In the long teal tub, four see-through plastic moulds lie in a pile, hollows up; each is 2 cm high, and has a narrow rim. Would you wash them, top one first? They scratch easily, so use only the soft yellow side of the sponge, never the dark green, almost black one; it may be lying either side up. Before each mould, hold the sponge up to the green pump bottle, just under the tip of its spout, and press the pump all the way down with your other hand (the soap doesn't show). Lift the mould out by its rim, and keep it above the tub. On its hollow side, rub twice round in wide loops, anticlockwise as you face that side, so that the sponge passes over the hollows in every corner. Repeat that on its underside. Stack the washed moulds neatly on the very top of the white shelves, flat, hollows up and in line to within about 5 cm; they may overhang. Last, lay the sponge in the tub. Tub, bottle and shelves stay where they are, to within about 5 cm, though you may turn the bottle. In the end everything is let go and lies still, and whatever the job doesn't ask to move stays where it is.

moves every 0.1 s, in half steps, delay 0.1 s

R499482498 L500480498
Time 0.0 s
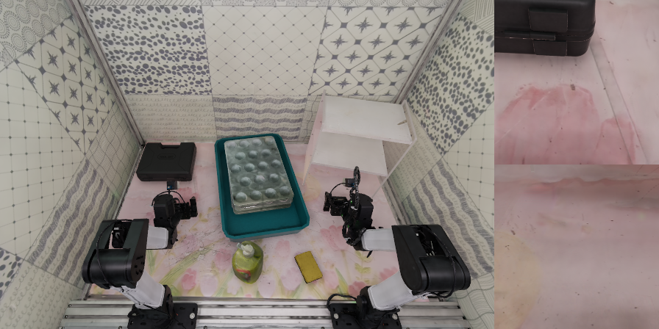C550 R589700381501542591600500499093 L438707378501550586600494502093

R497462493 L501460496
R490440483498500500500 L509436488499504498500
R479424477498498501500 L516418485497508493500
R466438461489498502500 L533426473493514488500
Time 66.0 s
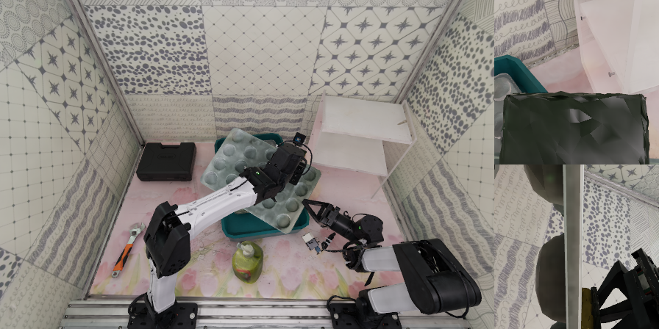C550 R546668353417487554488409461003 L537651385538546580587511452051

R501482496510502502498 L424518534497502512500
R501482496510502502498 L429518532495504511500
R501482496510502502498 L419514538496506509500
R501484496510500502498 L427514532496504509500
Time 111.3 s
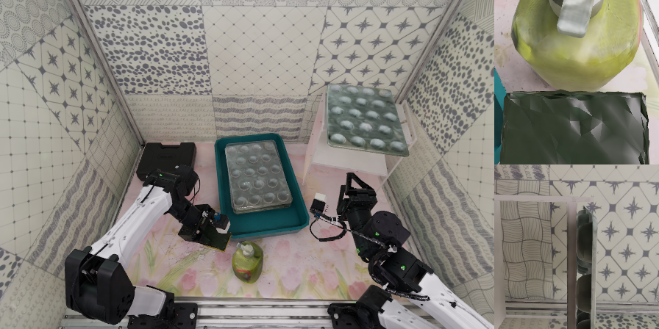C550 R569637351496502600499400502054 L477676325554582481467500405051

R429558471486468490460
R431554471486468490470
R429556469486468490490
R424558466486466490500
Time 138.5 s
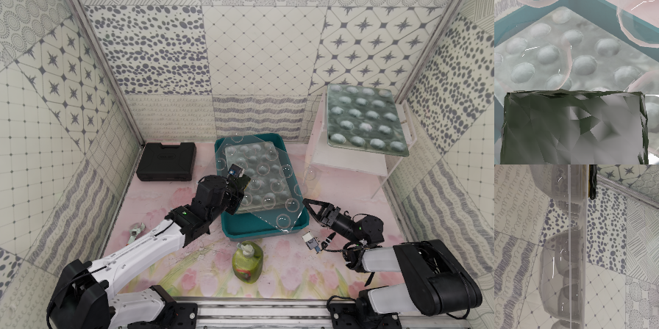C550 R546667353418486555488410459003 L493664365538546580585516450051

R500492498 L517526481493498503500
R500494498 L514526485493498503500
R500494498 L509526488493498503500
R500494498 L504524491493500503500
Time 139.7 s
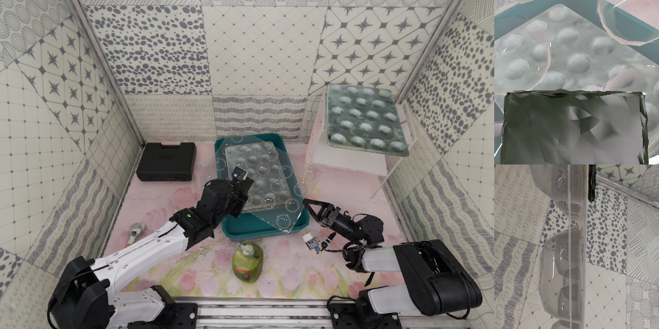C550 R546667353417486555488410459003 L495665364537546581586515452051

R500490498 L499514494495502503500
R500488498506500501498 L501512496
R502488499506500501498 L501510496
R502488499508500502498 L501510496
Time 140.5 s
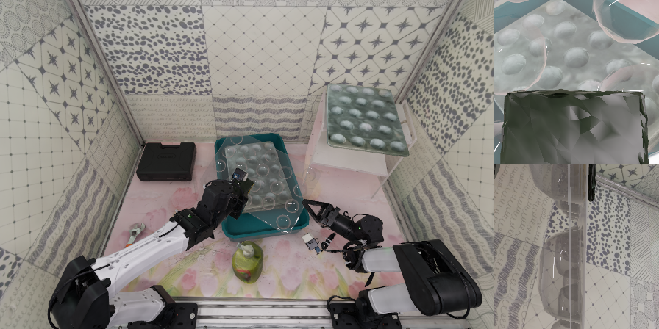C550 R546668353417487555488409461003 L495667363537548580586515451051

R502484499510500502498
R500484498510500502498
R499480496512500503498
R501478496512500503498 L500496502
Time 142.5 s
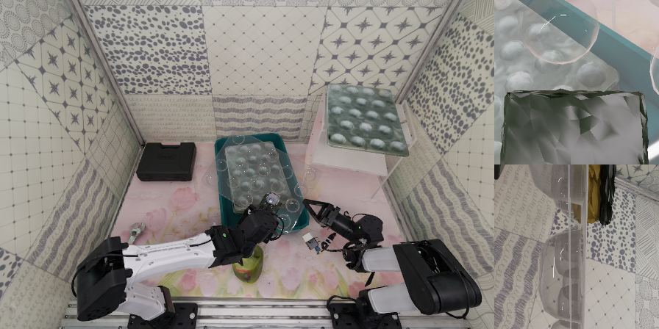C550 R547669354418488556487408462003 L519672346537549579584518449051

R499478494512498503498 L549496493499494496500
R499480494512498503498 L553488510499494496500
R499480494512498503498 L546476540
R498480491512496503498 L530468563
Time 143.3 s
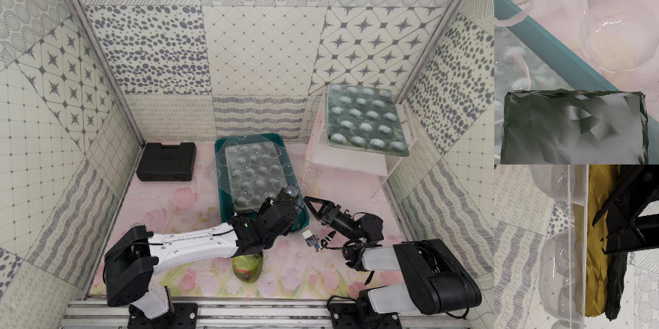C550 R548667356420487558487408462003 L532667352538549578585514449051

R494488480511492498498 L534468576
R494488482513492499498 L537466577
R495488485513494499498 L538466575
R497486487513498499498 L546474564
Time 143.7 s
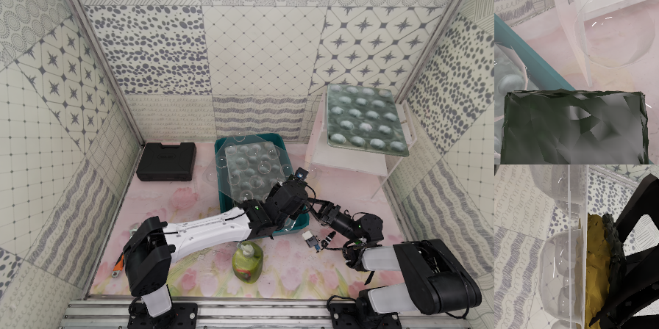C550 R547668354418487556488408463003 L539662361539549578585514449051

R502484492515500499498 L557480555
R503482497516504500498 L564478550
R504478501516504500498 L538476558
R506478501516506500498 L508478562
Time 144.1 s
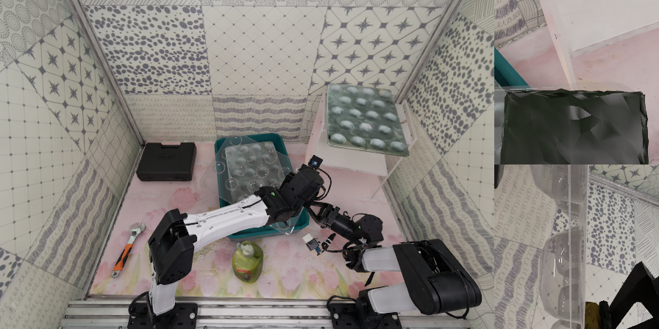C550 R546669353417489554489407464003 L549658368539549578585515449051

R506476501516506500498 L468478566
R506478501516506500497 L437476576
R506478501516506502497 L413474582504494499500
R508474502518506502498 L417474571506490499500
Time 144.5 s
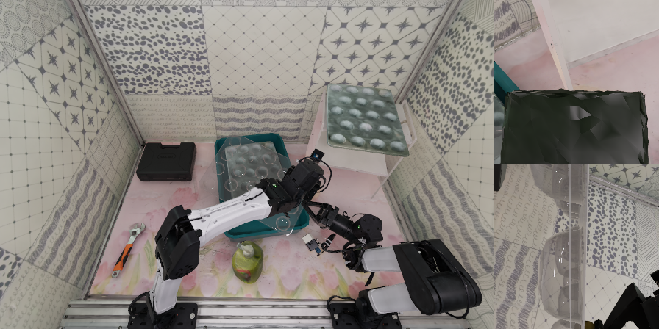C550 R546669353416490554489407465004 L548658373541551575583514446051

R508470502520506503498 L412472568508490502500
R509468504520506503498 L413476562508492502500
R509468504518506504498 L407472564508494502500
R507466504519506505498 L416470558508492500500
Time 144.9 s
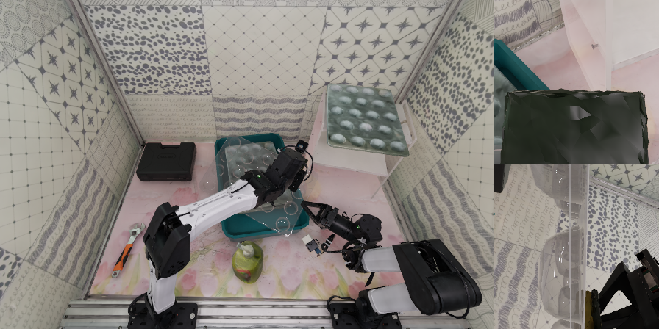C550 R546670352416490554488407465003 L538657381541551576583513446051

R508466502519506505498 L413472562508492502500
R506466499519504505498 L416472560508494502500
R506466499519504505498 L407468564508494500500
R505464497520502503498 L419464557510494500500
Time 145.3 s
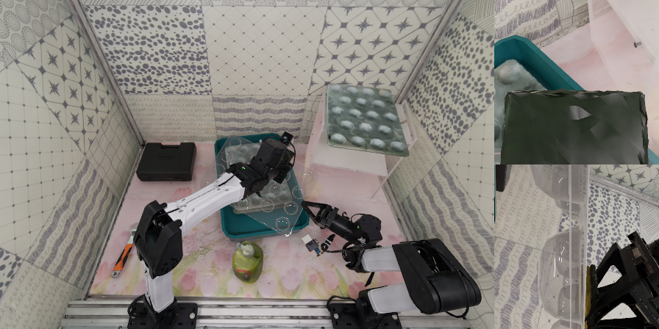C550 R546670353417491554488407465003 L528656388540552575584513447051

R503462495520502503498 L417462556510494500500
R501462494520500503498 L421460555510496500500
R501462494520500503498 L412456561511496498500
R501464494520500503498 L422456551511494498500
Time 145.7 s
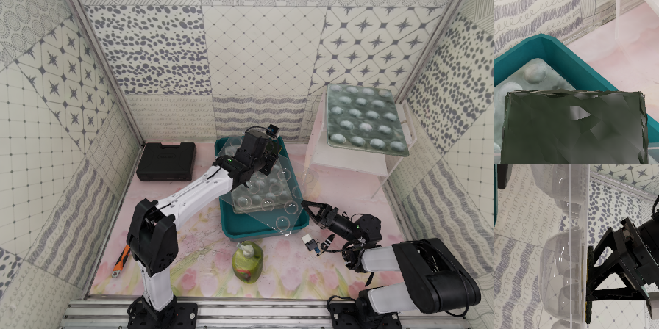C550 R546671353417491555488407466003 L518655395539553575584513447051

R502462492520500503498 L422452553511494498500
R500462492522498503498 L419450555511496498500
R500464492520500503498 L409446563510496500500
R499468494520500503498 L421452555510494500500
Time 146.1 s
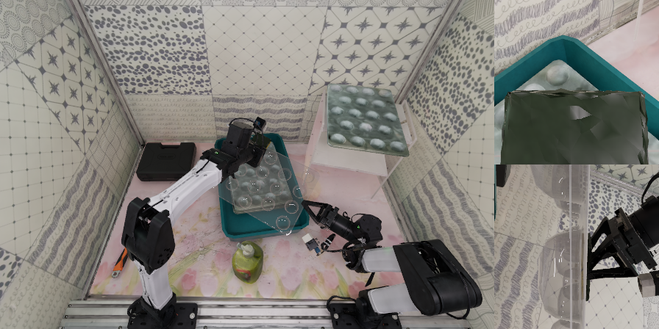C550 R546670353417490556487407465003 L508653401540552575584512447051

R499468494518498502498 L422466533510496500500
R499474496516498504498 L423484513510498500500
R499476496514498503498 L433488507510498502500
R501472496516500504498 L429488487510496500500
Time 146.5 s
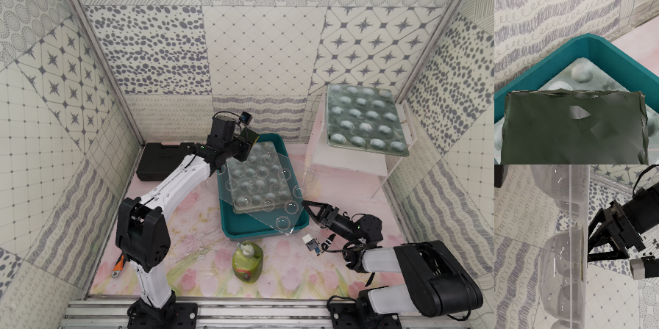C550 R546670353417490554487407464003 L498653405540553575584512447051

R502468499518502504498 L435488470512496501500
R502468499518502504498 L431496453512494501500
R506466501518506504498 L430500447510494500500
R505466503519506505498 L435506446510496500500
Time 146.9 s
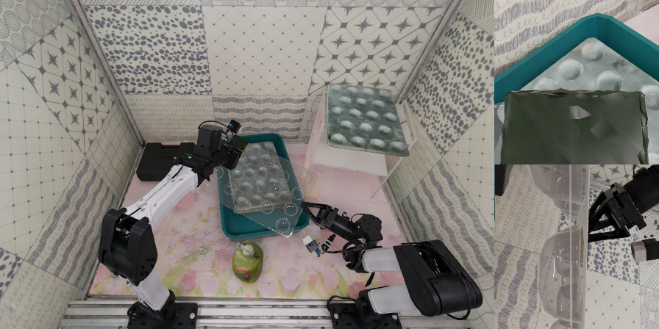C550 R545670352415491553488407464003 L489657398539552576585512448051

R506466501519506505498 L438504450512496501500
R504466499519504505498 L438504448512496501500
R503466497519502505498 L438500448513498499500
R501468494519500505498 L440500449513498499500
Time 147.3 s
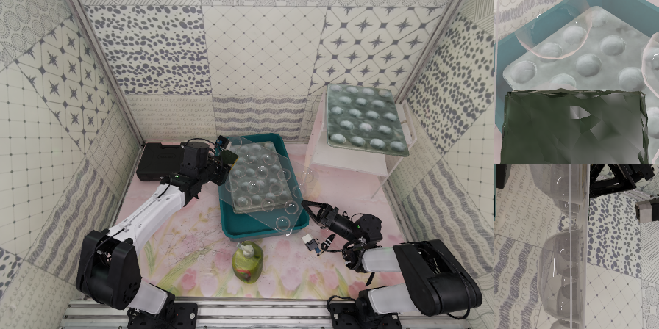C550 R546670353417490555487407465003 L481663387538553576585512449051

R502468492518500504498 L464500444513498499500
R500468492518498504498 L487498441512498501500
R500468490518498504498 L499490459512498501500
R500468490518498504498 L517482473513498499500
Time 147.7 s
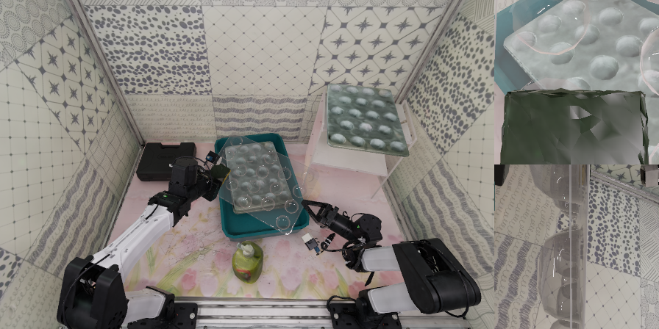C550 R546670354417490555487408464004 L475668376538553576585512449051

R500470490516498504498 L526480486511496498500
R500472490516498504497 L530480487511496498500
R498474489516496502497 L527480490509494496500
R497474487516496502498 L518478494509494496500
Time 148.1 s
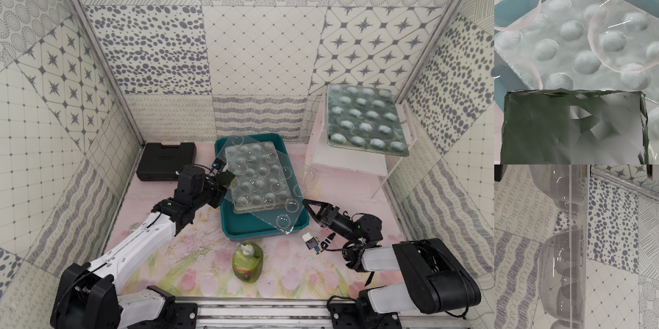C550 R547669354418489556487408463004 L480669371538553576584514448051

R497472487516496502498 L513476497509494496500
R496474489516496502498 L511474498509494496500
R498474489516498502498 L513474497509496496500
R498474489516498504497 L513474497510496494500
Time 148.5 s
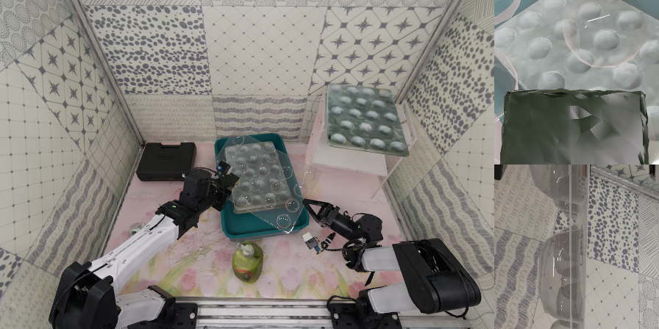C550 R547669354418489557487408463004 L483669370537553576585515449051

R498474489516498504497 L514476495510496494500
R498474489516498502497 L509476498510496494500
R498474489516498502497 L506474501510498494500
R498474489516498502497 L501474504510498494500
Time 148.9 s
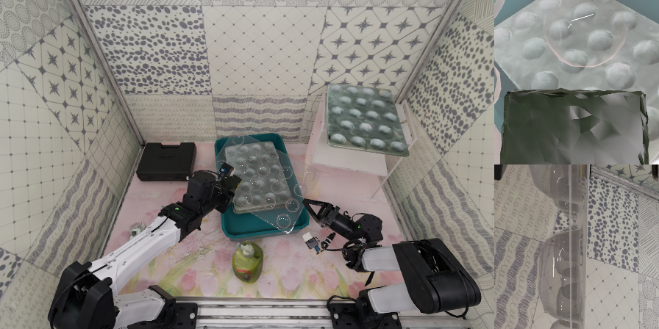C550 R547669354418489556487408463004 L485669368536553577585515449051

R498474489516498502498 L501474506510498494500
R498474489516498502498 L501474506509498496500
R498474489516498502497 L501472506509498496500
R498474489514498501497 L501474506509498496500
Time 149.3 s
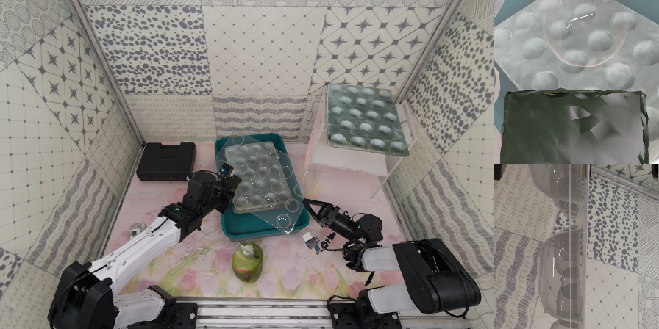C550 R547669354418489556487408463004 L485669368536552577585515450051

R498476491514498503497 L503476507507498496500
R498478491512498503497 L503480507507500496500
R498482491510498502497 L501486506
R497484493510498502497 L501488506
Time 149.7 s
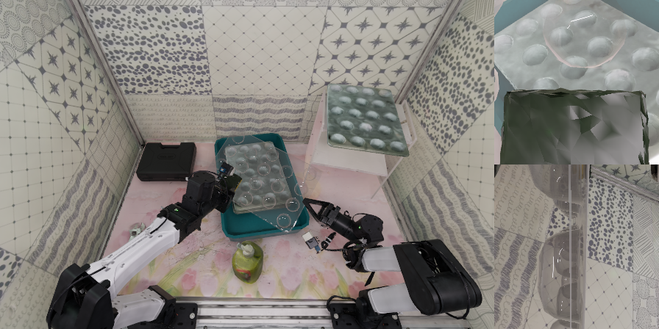C550 R547668354418487556487409461004 L485668368537550578585515450051

R497484493510498502497 L501490504
R499486494510498502497 L499492504
R499486494510498502497 L500494502
R499486494508498502497 L500494502
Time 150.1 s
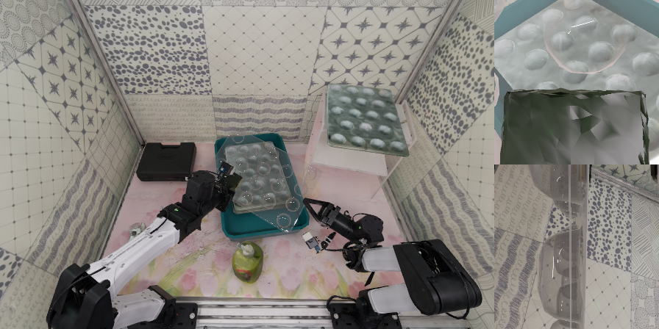C550 R547667354418487556488409461004 L486667369537549579585515450051

R499486494508498500497 L500496502
R499486494508498500497 L500496502
R499486494508498500497 L500496502
R499486494508498500497
R499486494508498500497
R499486494508498500497
R499486496508500500497
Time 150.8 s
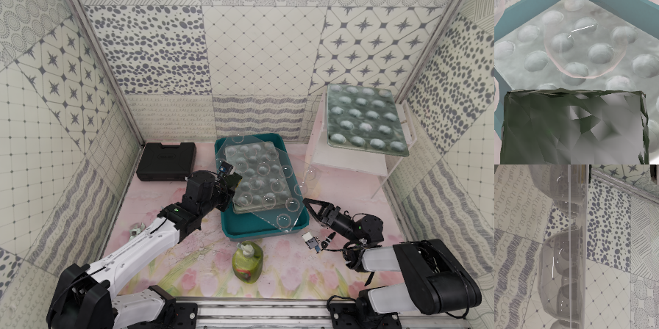C550 R547667354418487556488409461004 L486667369538549579585515450051

R501488496508500502498
R501490496508500502497
R501490496506500501498
R501490496506500501498
R501490496506500501498 L523508481498496500500
R501490496506500501498 L546512463499494498500
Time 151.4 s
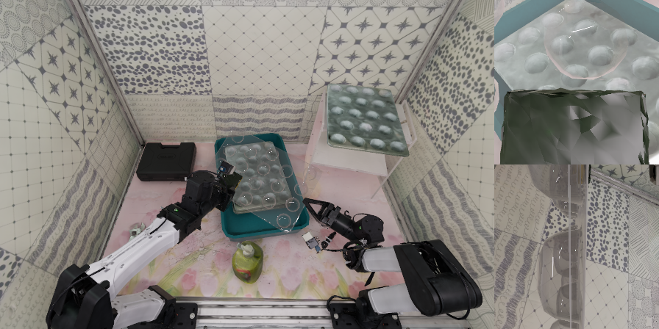C550 R547667353418486555488409460003 L486666369537548579586515450051

R500490498506500501498 L562518447497492497500
R501486502508502502497 L544524455495490497500
R504486507508506502498 L538530460494488499500
R508486510507508504498 L542532463496486501500
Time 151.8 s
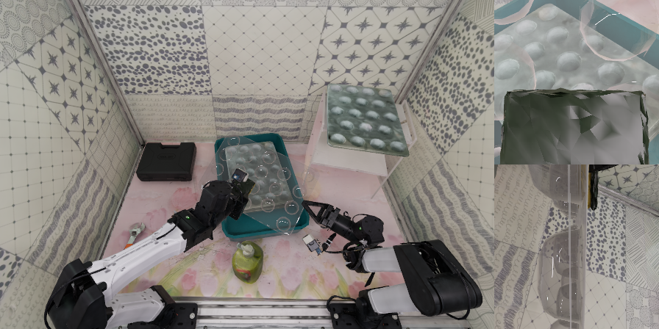C550 R546667352416487552489409459003 L497665361539547579585514450051

R509488512505508503497 L558534456496490501500
R507488512505508503498 L545536465495492503500
R508486510505508503498 L543532467495490503500
R508484508508508502498 L548528464495490503500
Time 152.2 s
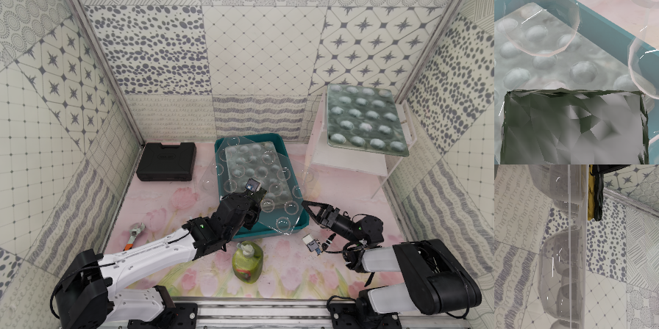C550 R546668352416487552489409459003 L506668355538546580586513451051

R506486508508506502498 L564528454495494503500
R505486503508504502498 L545528465495494505500
R504486501508502502498 L540526468495492505500
R502486500508500502498 L545526465495492505500
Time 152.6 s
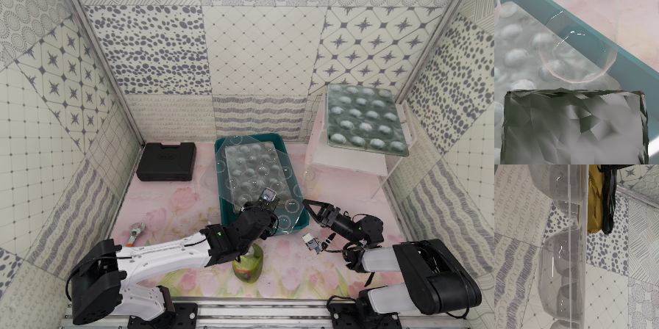C550 R546667353417487554488409460003 L516669348538546580586513451051

R502488499508500502498 L560528455495494505500
R500488498508500502498 L541528465494494507500
R499488498508500502498 L536520488496492507500
R499486496508500500498 L537510507496492507500
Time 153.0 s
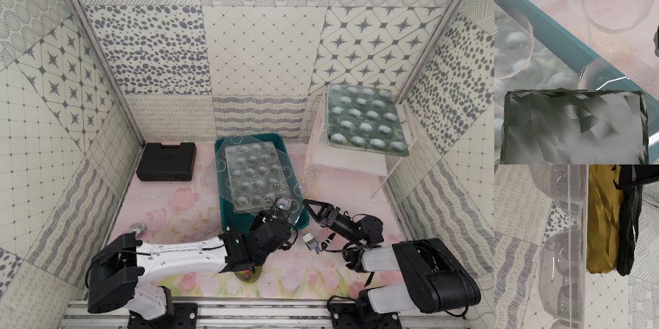C550 R546668353418487555488409460003 L526671342539546580587512451051

R501486496508500500498 L526496537498494508500
R499486494508498500498 L507490559498496508500
R497488493506496499498 L486488569498498508500
R498490491506496499498 L496484579498498510500
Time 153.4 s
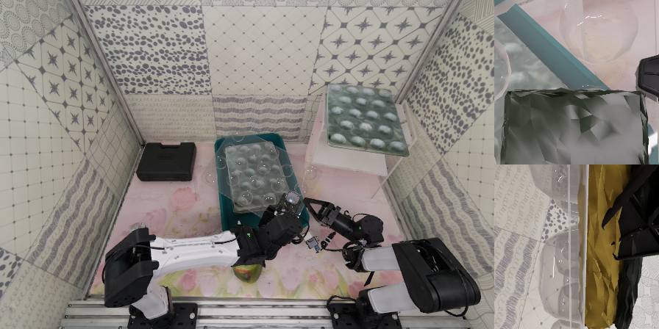C550 R547667354419486556488409459003 L532667347538546581588511453051

R498492491506496499498 L513486577497500512500
R496494491 L523494559497504512500
R498494491 L528498554495504513500
R498494491 L532498557495502513500
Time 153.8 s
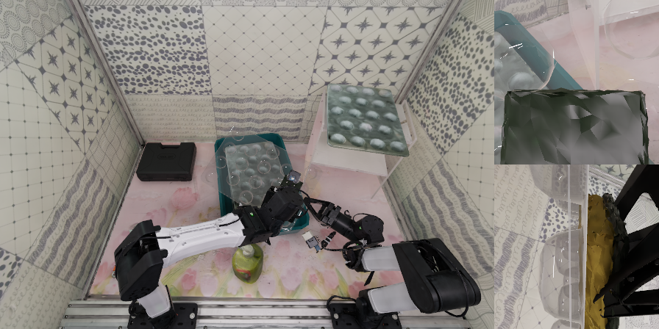C550 R547666354418485556488410459003 L534661359537545582588510454051

R497494493 L534496555495502511500
R497496493 L544502547495502511500
R499496496 L553510535495502513500
R499496496 L563510531495502513500
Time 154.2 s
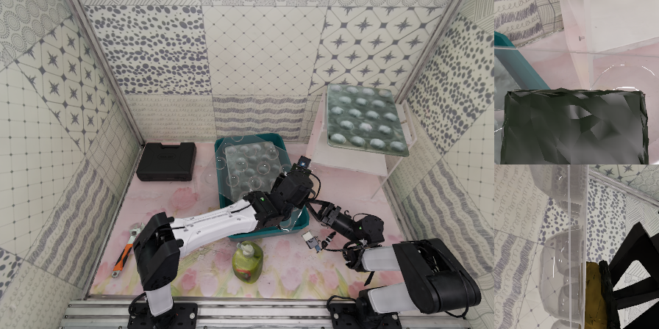C550 R547666353418485555489410459004 L542656368537544582588510454051

R501494496 L534512537493500513500
R501494496 L504516544492500515500
R500494498 L462520547493500513500
R500494498 L432520554493500513500
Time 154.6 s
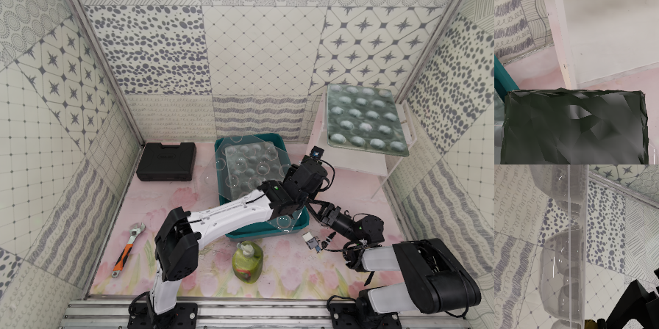C550 R547666353417485554489410459004 L549653373538544581588510453051

R500494498 L411520553495500511500
R502488499508502500497 L423518537495498511500
R502482500510502500497 L422514535497498512500
R502482500512502501497 L422512535498500510500
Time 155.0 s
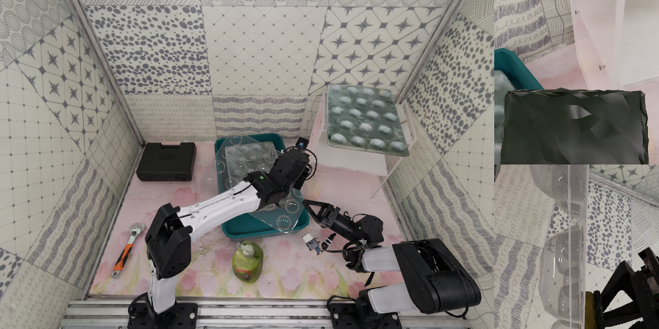C550 R546668353417487554489408461004 L540653381537546581588510454051

R502482500510502500497 L411512537498502510500
R502482500510502500497 L422510533498500510500
R502480500512502501498 L424510535498500510500
R502482500510502502498 L426512534498502510500
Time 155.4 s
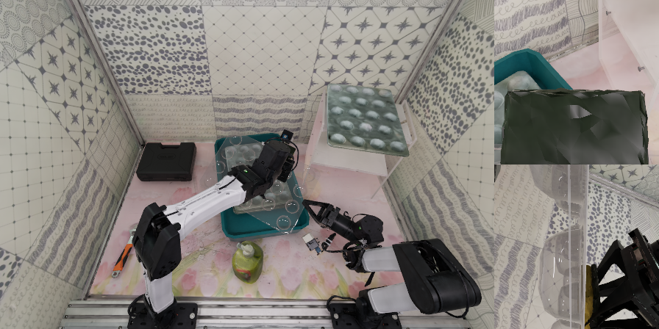C550 R546668353417487554488409461004 L529651387537546581588510454051

R502484500510502502497 L415512538496502509500
R502482500510502502497 L424510534496500509500
R500482500510502502498 L424510534496500509500
R500482498510502502498 L427512532496502509500
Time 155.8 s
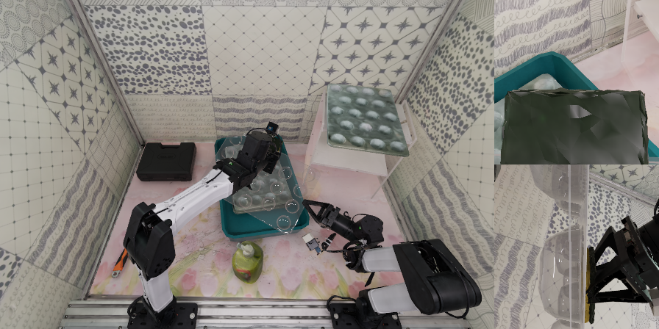C550 R546668353417488554488409461003 L519650394536546581588511455051

R500482498510500502498 L418508536496502509500
R500482498510500502498 L430510529496502507500
R500482498510500502498 L430510529496502509500
R500482498510500502498 L430510529494504509500
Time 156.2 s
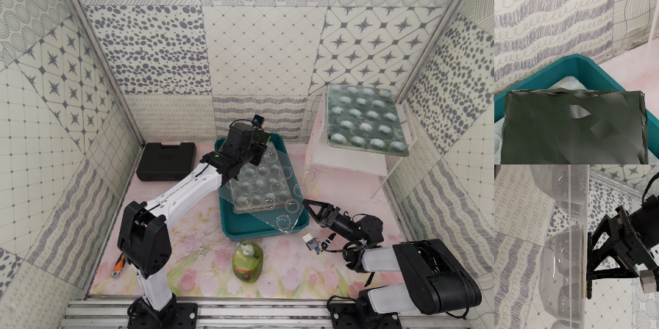C550 R546668353417487555488409461003 L509649400536546581588511455051

R501482496510500502498 L419506536494502507500
R501482496510500500498 L431504529494500507500
R501480496512500501498 L430514508496502507500
R501482496510500500498 L431524488496504507500
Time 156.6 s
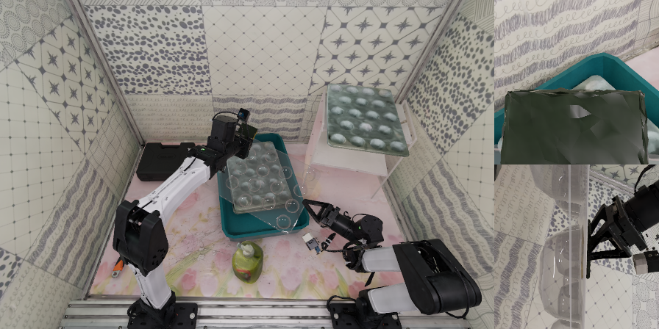C550 R547668353418488555488409461003 L498648406535546582589511456051

R501482496510500502498 L443526482495504505500
R501482496510500502498 L443530462497502505500
R501480496510500502498 L453538446497502505500
R501482496510500502498 L453546429497504505500
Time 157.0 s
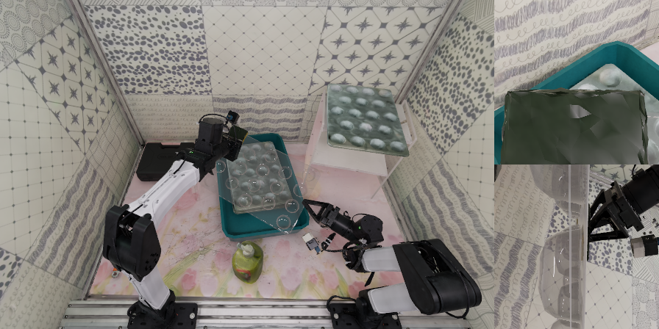C550 R546668353417488555488409461003 L489650403535547581589512455051

R501480496510500502498 L450546426497502503500
R503480497510500502498 L449546428
R503482497510500502498 L451544431
R502482499510500502498 L451544431
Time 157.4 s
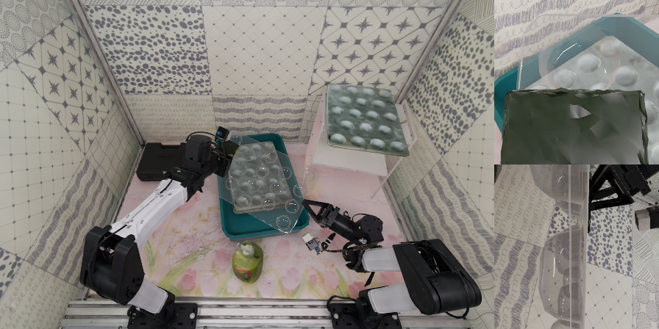C550 R546668353417488555488409461003 L482656392535547581588512455051

R502482499510500502498 L453546429
R500482498510500502498 L453548429
R500482498510500502498 L477548425497504503500
R501484496510500502498 L498548419495504503500
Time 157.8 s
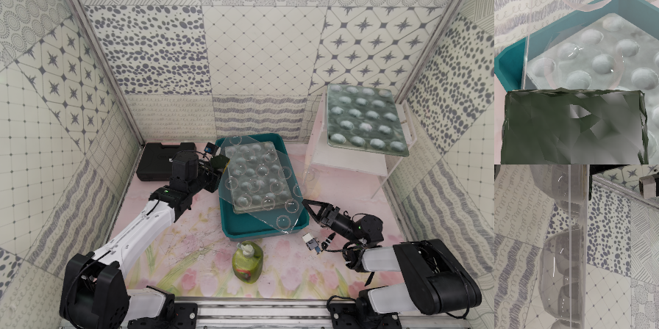C550 R546668353417487554488409461003 L474661381535546582589512455051

R503484497510502502498 L508538440495504503500
R501486496508500502498 L534532451495502503500
R501488496508500502498 L553530457495498503500
R500490498506500501498 L571532451493498503500
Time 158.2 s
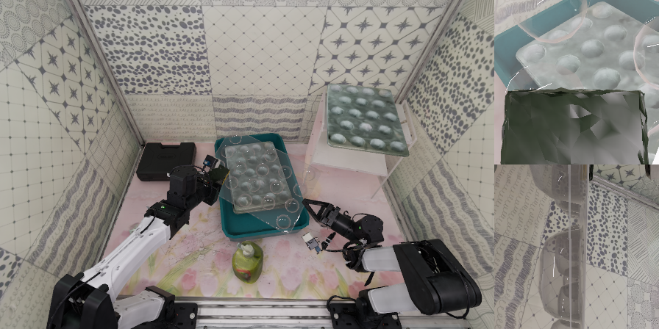C550 R546667353417487554488409460003 L477664372536546581587514454051

R501490496506500501498 L546530462493496503500
R501490496506500501498 L539528466493492503500
R499490496 L543530465493490503500
R499492496 L560532457493492503500
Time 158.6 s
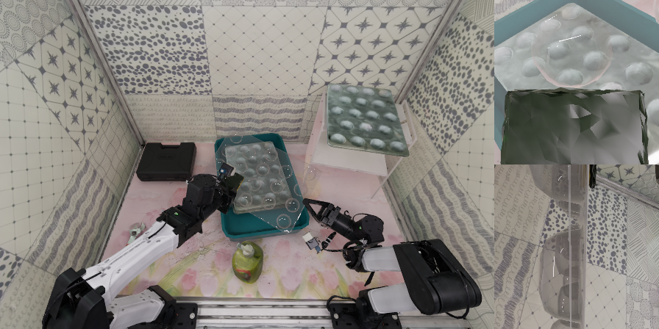C550 R547667353417486555488410459003 L488665366538546580586514451051

R499492496 L542532469493492503500
R499494498 L513510464495490503500
R499494496 L497488452495490505500
R499494498 L494468437495492505500
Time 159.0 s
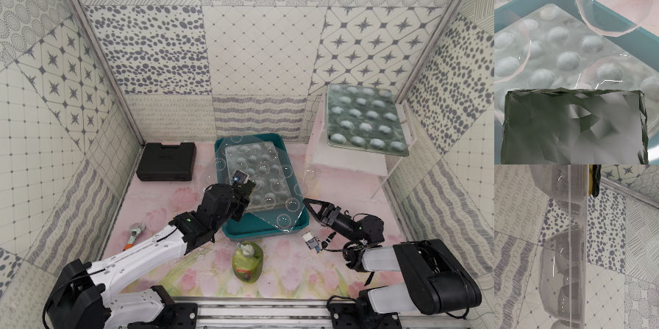C550 R547666353417485555488410458003 L497665359538546580586513451051

L487458425495492503500
L475454422498490501500
R500508502 L468464418500490502500
R500508502 L468480443497488503500
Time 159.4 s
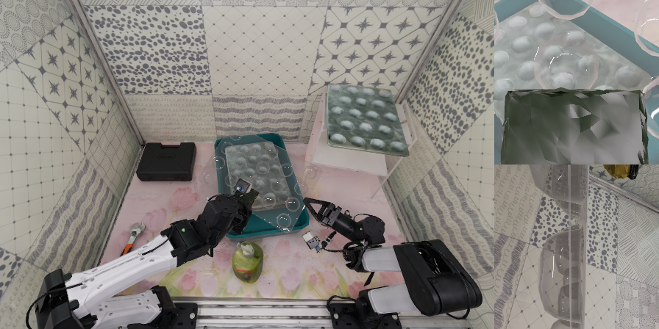C550 R546665353417483554489411456004 L499659347540547579585513449051

R501508502 L464488444497488503500
R501510502 L463488440499488506500
R501510502 L464486428499490504500
R501508502 L464484444500488502500
